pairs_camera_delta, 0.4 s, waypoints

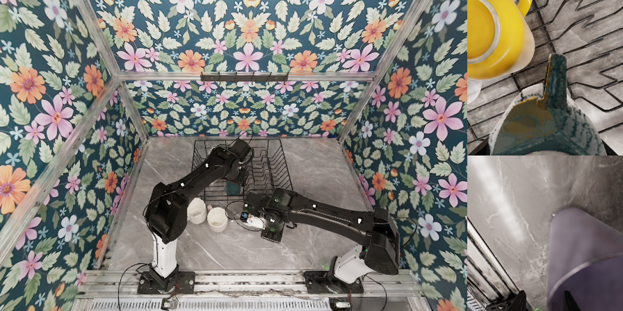R 140 284 761, 6 61 79, 33 -76 56, 30. L 3 100 892, 11 36 93, 93 30 -22, 77. Camera 899, 0 -63 -77

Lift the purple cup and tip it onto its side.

R: position x=-5 y=+5 z=+13 rotation rx=+1.2 ry=-1.9 rz=+1.5 grip=-30 | L: position x=+4 y=+13 z=+26 rotation rx=+3.5 ry=+1.7 rz=-2.0 grip=-40
